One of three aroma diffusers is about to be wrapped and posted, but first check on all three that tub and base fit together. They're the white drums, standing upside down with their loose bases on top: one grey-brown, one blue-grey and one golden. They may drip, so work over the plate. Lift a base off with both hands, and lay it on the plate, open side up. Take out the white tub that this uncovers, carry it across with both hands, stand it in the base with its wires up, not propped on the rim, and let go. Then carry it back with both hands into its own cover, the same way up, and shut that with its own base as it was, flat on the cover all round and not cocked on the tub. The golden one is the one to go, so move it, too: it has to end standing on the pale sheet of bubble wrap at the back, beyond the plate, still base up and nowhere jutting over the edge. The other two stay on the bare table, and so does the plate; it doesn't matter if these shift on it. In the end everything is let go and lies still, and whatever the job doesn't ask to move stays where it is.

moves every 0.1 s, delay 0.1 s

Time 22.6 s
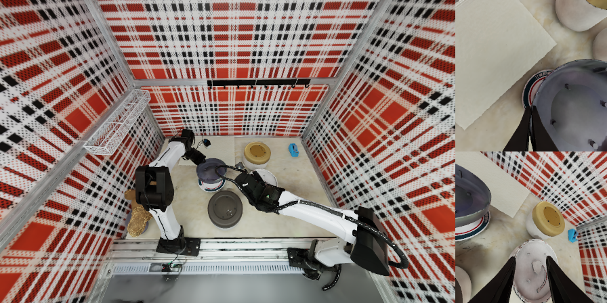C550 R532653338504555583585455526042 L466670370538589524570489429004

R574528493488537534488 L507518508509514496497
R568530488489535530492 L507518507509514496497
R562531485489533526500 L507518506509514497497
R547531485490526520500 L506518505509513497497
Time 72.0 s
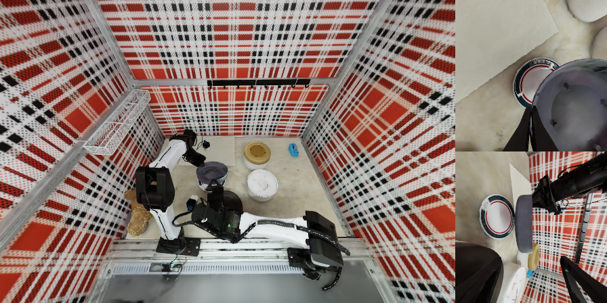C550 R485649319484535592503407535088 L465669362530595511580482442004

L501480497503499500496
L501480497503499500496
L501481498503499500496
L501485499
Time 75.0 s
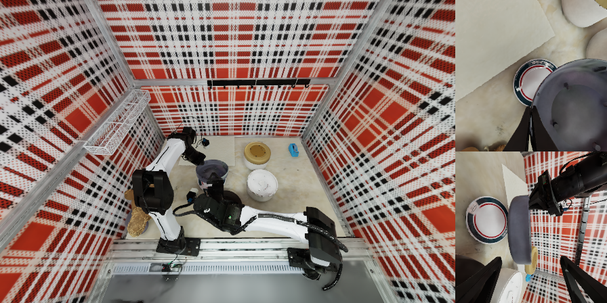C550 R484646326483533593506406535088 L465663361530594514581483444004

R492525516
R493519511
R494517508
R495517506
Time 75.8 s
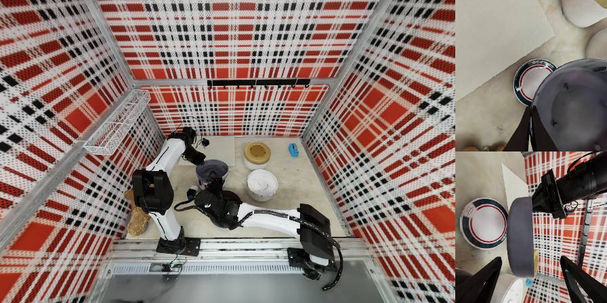C550 R482650330482533593505406535088 L465663361530594514581483444004

R499509503
hold
R499497500
R499497500
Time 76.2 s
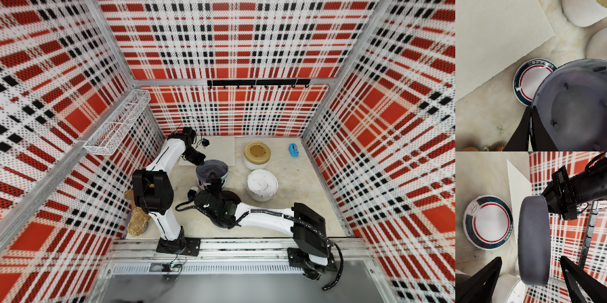C550 R482654331483535592503407536088 L465663361530594514581483444004

R500498500
R500498500
R500498500
R500498500
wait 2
R500498500
hold
R500499500500501501460
R500499500500501501460
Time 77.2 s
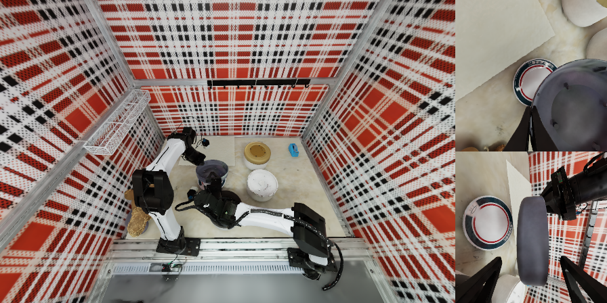C550 R482654331483534592503407535078 L465663361530594514581483444004

R500499500500501500460
R501501500500501500460
R501502500500501500460
R501500500501501501465
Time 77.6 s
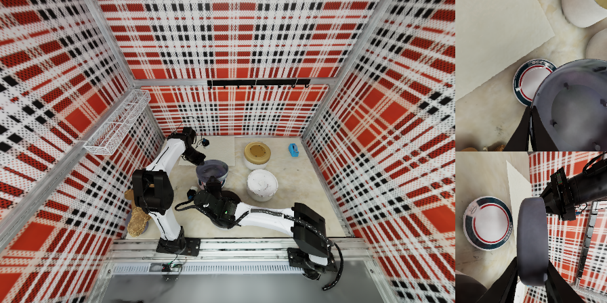C550 R482653331482535592503407536035 L465663361530594514581483444004

R501500500501501501465
R501500500501501501465 L500499500500501501527
L500498500500501501527
L500492502499501501519
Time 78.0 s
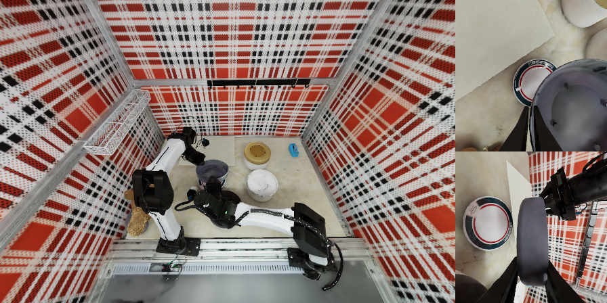C550 R482653331482535592503407536035 L465663361530594514581483444010

L500486503
R502501500 L501478507
R502502500 L501474508
R501503500 L500477506
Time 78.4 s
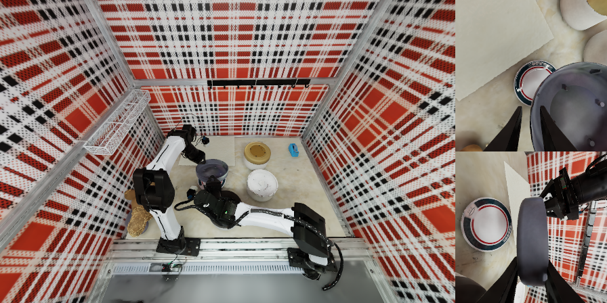C550 R482653332482534593505406535035 L465661362530594513581482444029

R501504500499500499490 L500483503499501501500
R502496499497498504490 L499490499499500501500
R504488499495497509490 L499493499
R509484500489496518490 L497491501500499500500
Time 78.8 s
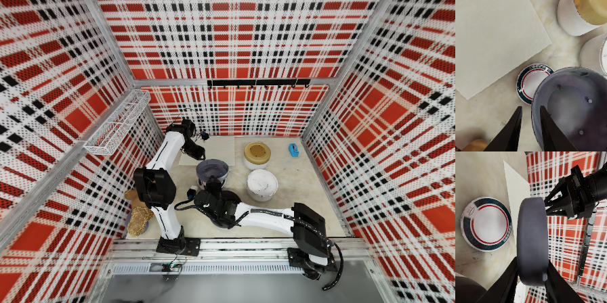C550 R482654331483534592506407535035 L465655365530594514581483444029

R514476502485495526490 L496487504
R522471503478496536490 L494485506501497500500
R526471502473496542490 L494485505501497500500
R527478500469497546490 L492487503500497500500
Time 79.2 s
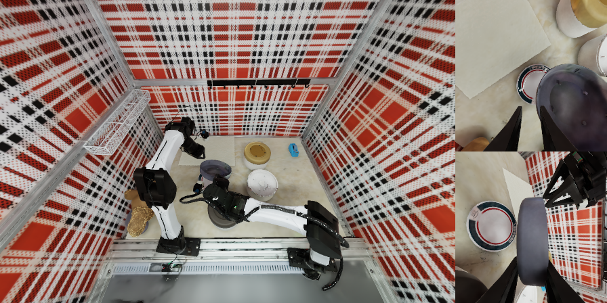C550 R489651334475542587525416548035 L465652365530594515581483444029

R526484496467496547490 L492489503499497500500
R523488492465497548490 L493491502499497500500
R521488490465496549490 L495493501498497500500
R520484488465497550490 L496495499
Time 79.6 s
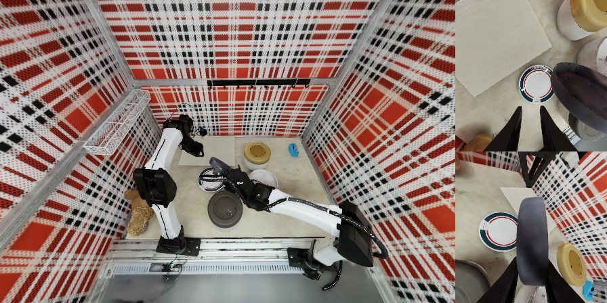C550 R502649338458552575558451566035 L464649366530594516582483445029

R519480488465497550490 L497496500
R519475488467497551490 L498498499498498500500
R519471488468497551490 L498499499
R522472487469496550490 L499500499498499500500
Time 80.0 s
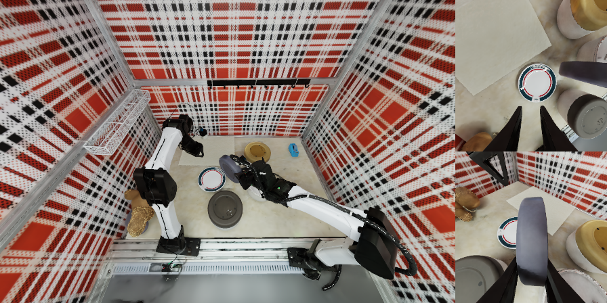C550 R513651340444554563573497568035 L464649366530594514582482445029

R523471486469495549490 L500501499
R527473485470495547490 L501502499499500500500
R530475483470494546490 L503504498
R534478481471494544490 L503506498500501500500
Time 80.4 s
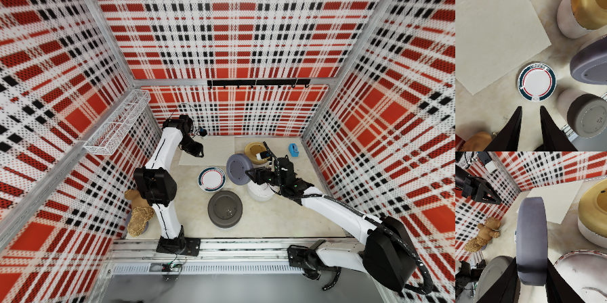C550 R529651341427544552568555549035 L464649365530595513582482445029

R537481479471493542490 L503507498
R542485475472494540490 L504504500502501500500
R545487473474494539490 L505501501504502500500
R541489471478494534490 L505499501505502500500
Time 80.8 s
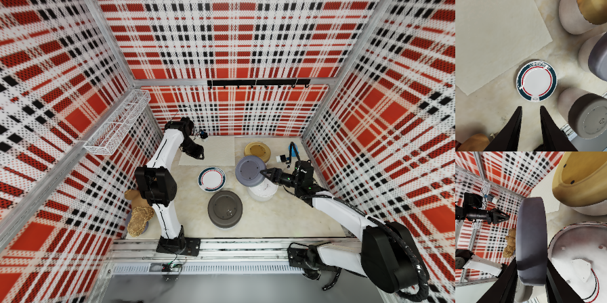C550 R547655340418531547543589517035 L464654364530595510582480446029

R536490472482494530490 L504499501505502500500
R523493476489493522490 L503495501505501500500
R515499479494493516490 L503491501506501500500
R503504484499492510490 L502489501506501500500
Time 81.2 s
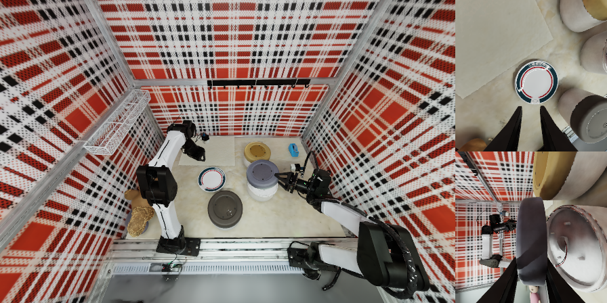C550 R561657337415520549520598494035 L465657364530595509581480445029

R498508487501492506490 L501488500505501500500
R495505490503492504490 L501488500505501500500
R495501491504492503490 L500488499505501500500
R495496491505493503490 L500488499505501500500
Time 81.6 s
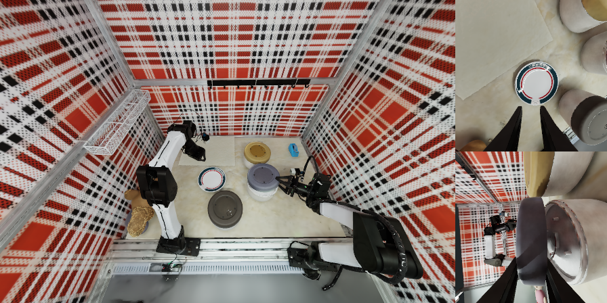C550 R563663335414518548514598488035 L465657365530595510581481445029

R495494491505493502490 L500489499504501500500
R495492491504493502490 L500493500
R495492492504493502490
R495492492503493502490
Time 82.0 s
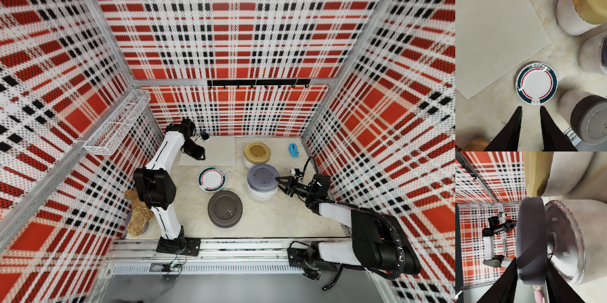C550 R563664335414517548513599489035 L465654364530594514580483443029

R495492492503493502490
R496493492503494502490
R497494494503495501490
R498495496503497501490
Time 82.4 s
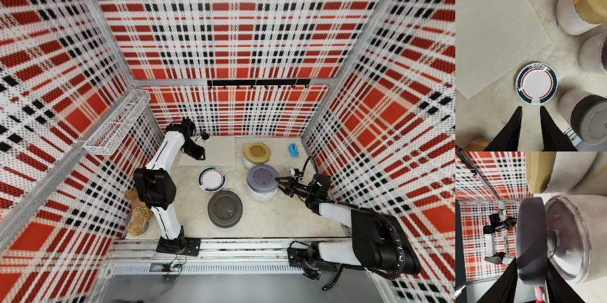C550 R562663333412515545512599491035 L465654364530594514580483443029

R499496498
R500497500
hold
hold
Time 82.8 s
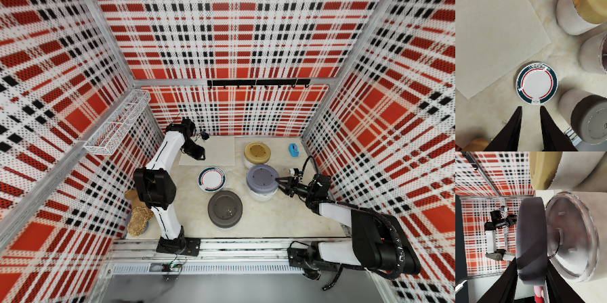C550 R562662333410513543512599493035 L465654364530594514580483443029

hold
hold
R502502501
R504504502501500500490
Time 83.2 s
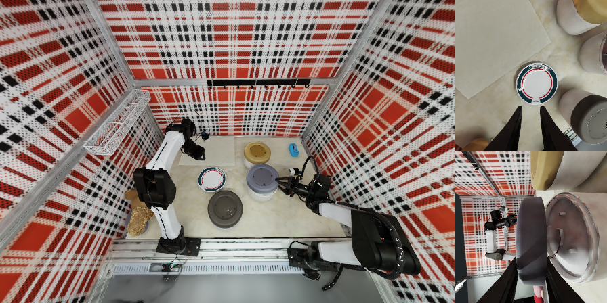C550 R562662333411513543512599494035 L465654364530594514580483443029

R505510503
R504516503
R502519502
R501517500499499500490
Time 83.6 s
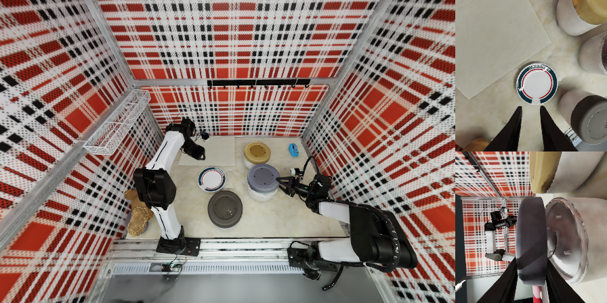C550 R563664334411513544511599495035 L465654365530594514580483443029

R500511499
R499507499
R499505499
R499506498
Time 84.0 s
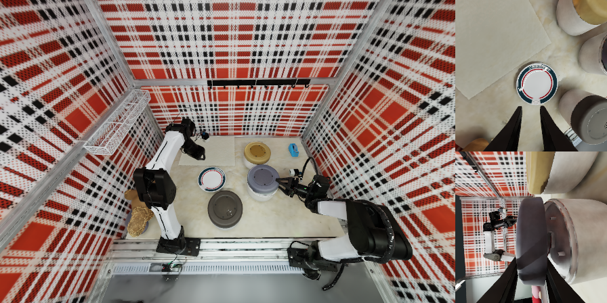C550 R564666334411512543511599495035 L465654365530594514580483443029

R499507498
R499507498
R499506498
R499503499
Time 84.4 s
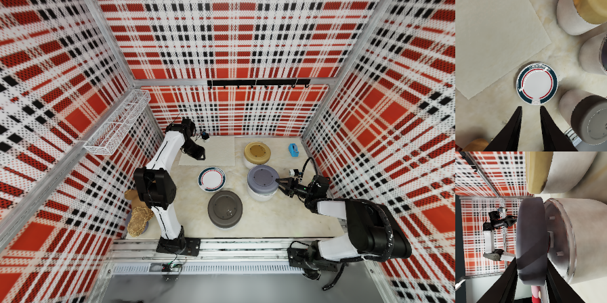C550 R564667334411513543511599495035 L465654365530594514580483443029

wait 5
R500501500
R499502500499500499490
hold
hold
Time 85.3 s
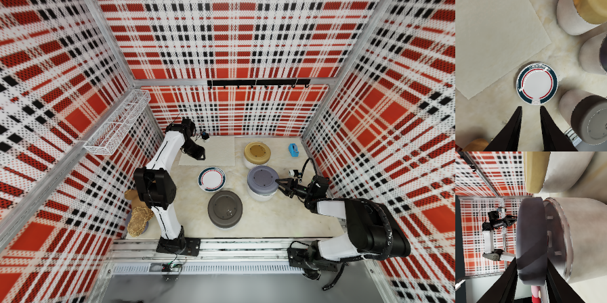C550 R564668334411513543512599494035 L465654365530594514580483443029

hold
hold
R501499502
hold
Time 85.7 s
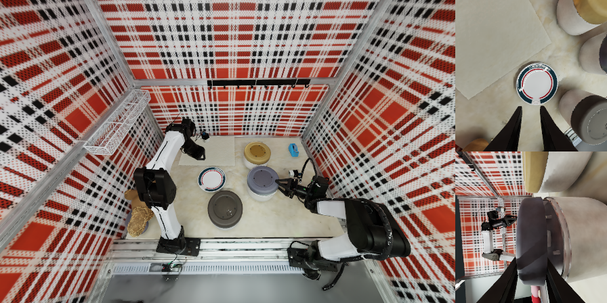C550 R563668334411513543512599494035 L465654365530594514580483443029

hold
hold
hold
hold
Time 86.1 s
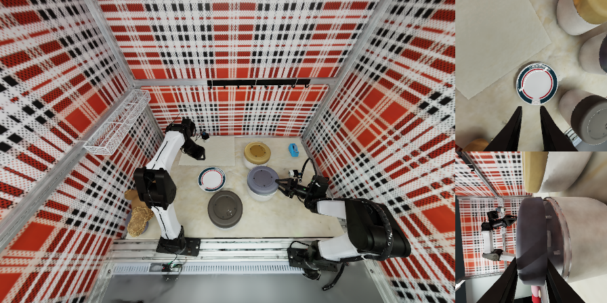C550 R564668334410514542512599494035 L465654365530594514580483443029

hold
R501499500
R501498499
R502498499
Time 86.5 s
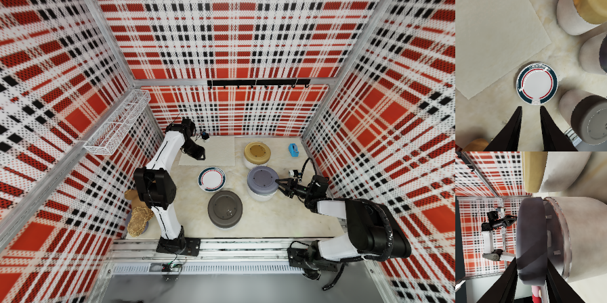C550 R564668334411514542512599493035 L465654365530594514580483443029

R503499498
R503499498
R503500499
R502500499
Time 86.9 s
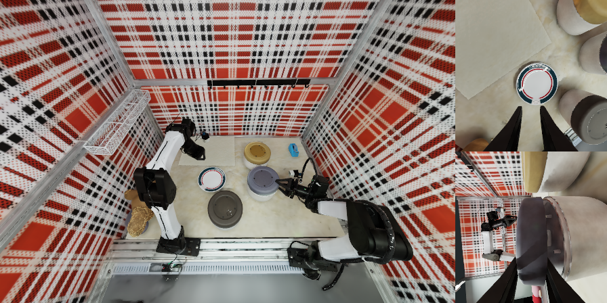C550 R564668333411514543513599493035 L465654365530594514580483443029

R502500499
hold
hold
hold
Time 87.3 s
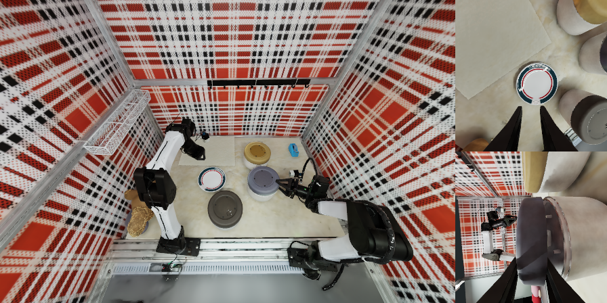C550 R564668333411514543513599493035 L465654365530594514580483443029

hold
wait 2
R501501498500499501514
R503503496501499501507
R506505494501498501506
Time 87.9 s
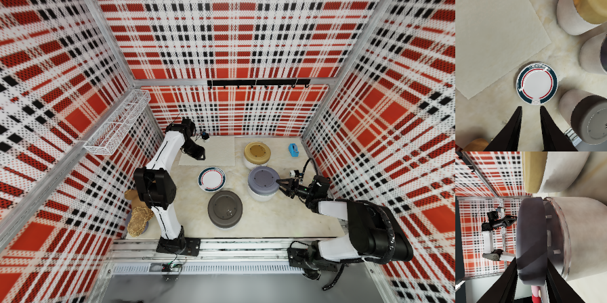C550 R565668333411514543512599493040 L465654365530594514580483443029

R508509491
R510510488
R510510487498497501500
R510508487497497501500
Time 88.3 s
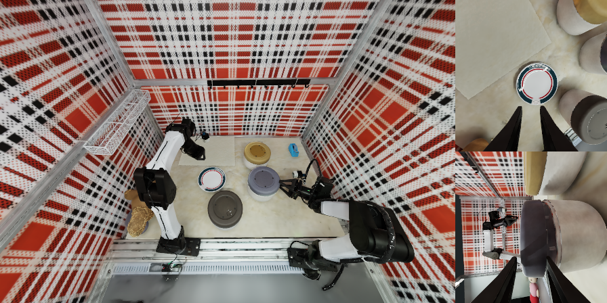C550 R569669332411513544513599495042 L465654365530594514580483443029

R509503489498497501500
R507499492
R504498493499498501500
R500499493
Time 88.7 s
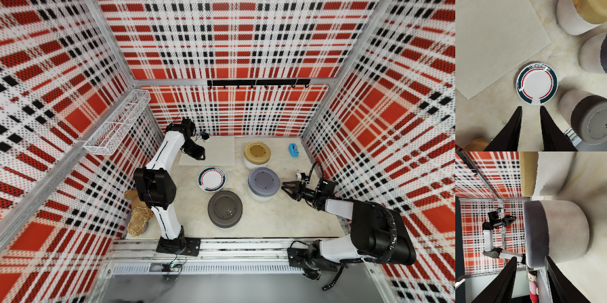C550 R573670331411514544513599494042 L465654365530594514580483443029

R498499494
R497497496
R497496497
R498495498
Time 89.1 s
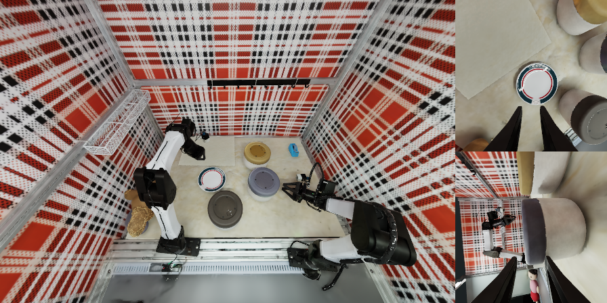C550 R574671329411515543513599492042 L465654365530594514580483443029

R498496498
R498496499
R498498499
R499499500
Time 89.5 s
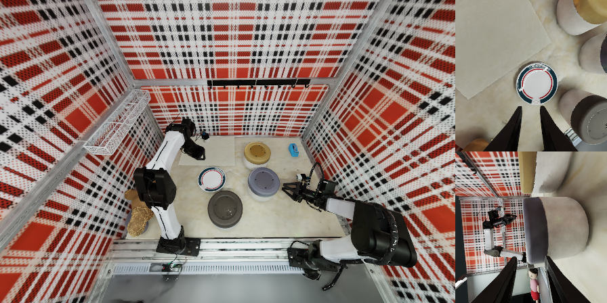C550 R573670329411514543512599493042 L465654365530594514580483443029

hold
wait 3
R503494499501502500500 L501497495500502499500
R505488498502503499500 L502494491501505498500
R508483496501506499500 L502495479500510496500
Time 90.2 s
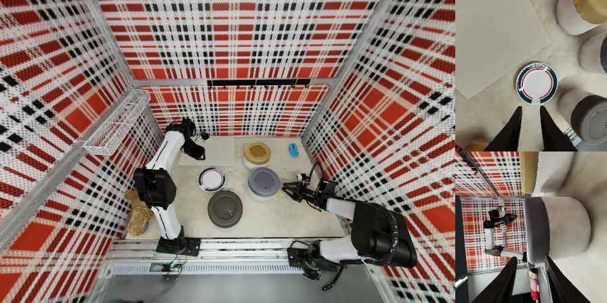C550 R573669329411514543512599494042 L465654364530594514580483443029

R511484494499508499500 L503495469499515493500
R504485495493508499500 L503497454498520489500
R496487497487507498500 L502496447498524486500
R481487501481506495500 L501498443499525484500
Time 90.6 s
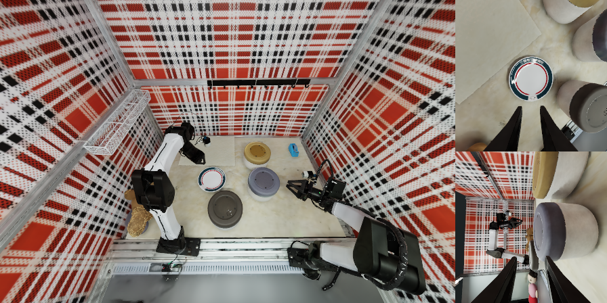C550 R576660328413513548514599499042 L466656356536593506571477433029

R469484506477506492500 L502500443501525483500
R459487506474508489500 L504502443504524482514
R457494505471512487500 L505502444506523481514
R458507502470516485500 L506501447509522481520
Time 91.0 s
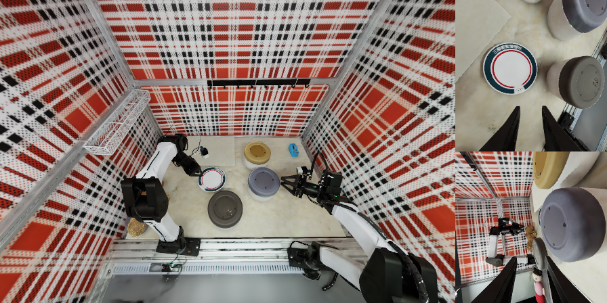C550 R563650327414526543522597486042 L465659340548588495551467421038

R461516502470520483500 L506502449511521480513
R465523502475523480511 L508505450514520481516
R468525502480525478511 L508507452517519481510
R472527504487528477523 L510509455520518482507
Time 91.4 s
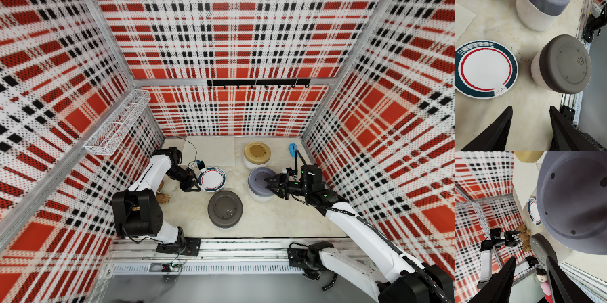C550 R546650324420546538534588465046 L465662325558581490533466412058

R474530506492529476517 L510510459523518483500
R475533506498530477525 L510513462525517485500
R476531505503530477517 L510515464526517486500
R480525505508527481516 L510515470523514488500
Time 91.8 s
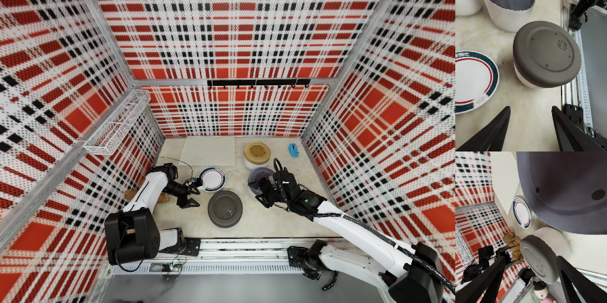C550 R529659317439568541548573451081 L466668309567574494512481403065

R483517506511523486507 L510515475520512490500
R491510509511519491500 L508510484514508492500
R493504509510514495500 L507507488510505494500
R498498512508511498500 L506502494506503495500
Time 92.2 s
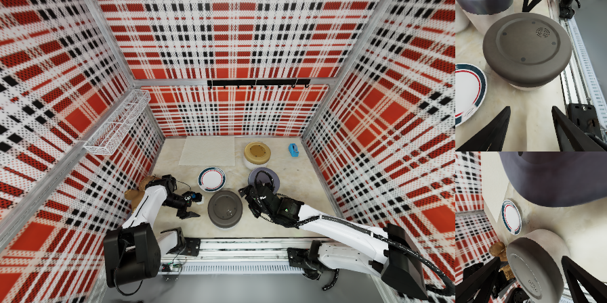C550 R521667312455574549554567448092 L468674301570571497500496400065

R501496513507509499500 L506499495504501495500
R502496513506508499500 L505498496502500495500
R502497512505507499500 L505497496501500495500
R501498511505506499500 L505498495501499495500
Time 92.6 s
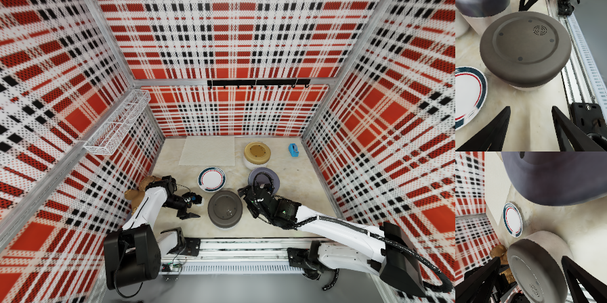C550 R520666312457573553552568448092 L468674301571571498498500400065

R502499510505506499500 L505498495500499495500
R502499509504505499500 L505498495500499496500
R502499506503504499500 L503497498
R501499504502502500500 L502498498
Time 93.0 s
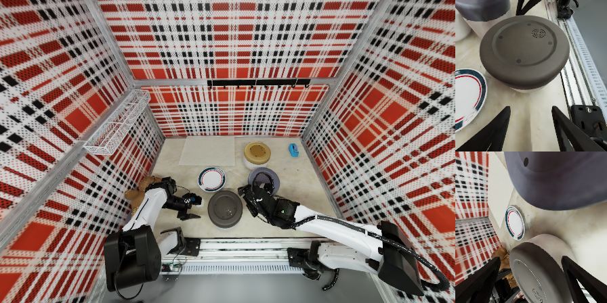C550 R520666314460572557551569448092 L469674300573569499498501400065

R500499502 L501499498
L500500498
L500500498
hold
